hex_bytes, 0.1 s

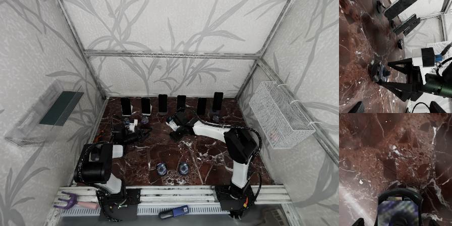R 56 804 467, -32 90 31, 69 0 73, 67. L -106 734 443, 83 21 52, 29 -96 -7, 72. Camera 854, 2 78 63, 100 -3 0

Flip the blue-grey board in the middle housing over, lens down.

800800800800800800B7D8008008008008008003E8
